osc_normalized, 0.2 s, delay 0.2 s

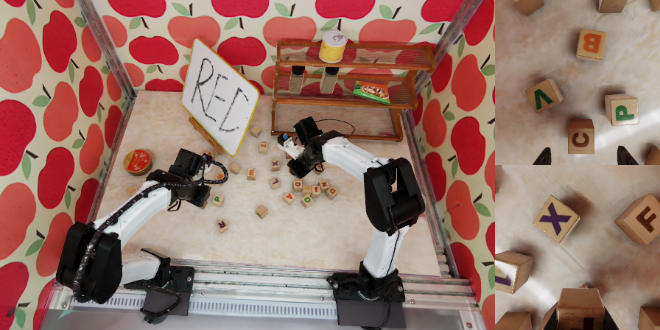R 362 -106 62, 20 21 -96, 71 -71 -1, 30. L 253 209 84, 35 -14 -93, -42 -91 -2, 48. Camera -149 27 955, 50 3 -86, 5 -100 -1

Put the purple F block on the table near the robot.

[-0.136, -0.026, 0.000, -0.009, 0.001, 0.003, 0.65, -0.011, 0.005, -0.029, 0.005, 0.015, -0.007, 0.00]
